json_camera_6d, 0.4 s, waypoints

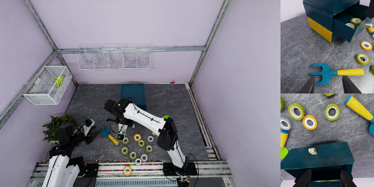R -84 189 778, 5 48 87, -98 -13 13, 50. L -282 234 786, 58 -18 79, 75 51 -43, 45. Camera 899, -1 -64 -77
{"right": {"position": [-0.084, 0.189, 0.778], "rotation": [-0.182, 0.865, -0.468, -0.982, -0.134, 0.135], "gripper": 0.050}, "left": {"position": [-0.282, 0.234, 0.786], "rotation": [0.328, -0.841, -0.431, 0.745, 0.511, -0.429], "gripper": 0.045}}

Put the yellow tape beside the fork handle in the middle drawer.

{"right": {"position": [-0.108, 0.304, 0.829], "rotation": [-0.362, 0.793, -0.490, -0.931, -0.281, 0.233], "gripper": 0.070}, "left": {"position": [-0.282, 0.234, 0.786], "rotation": [0.328, -0.841, -0.431, 0.745, 0.511, -0.429], "gripper": 0.046}}
